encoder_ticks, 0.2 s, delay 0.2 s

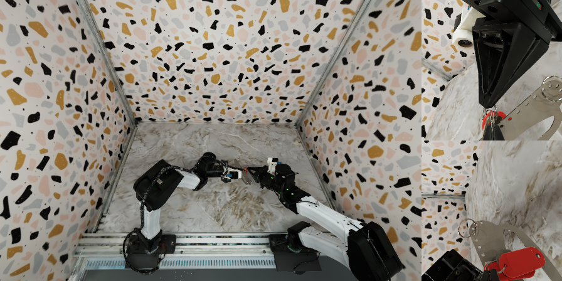R joints 23 59 21 16 -15 74, 288 -134 151, 72 58 -37, -18 -37 -91, 2. L joints -42 108 48 48 39 49, 286 -88 146, 15 -97 -17, -76 -1 -64, 2. Camera -144 77 874, 64 -3 -76, -1 -100 3
2311,2721,2282,2228,1881,2892,2,1573,3280,2589,2592,2494,2605,2

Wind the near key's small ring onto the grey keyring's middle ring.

2245,2753,2320,2173,1731,2841,0,1573,3280,2585,2599,2491,2605,0
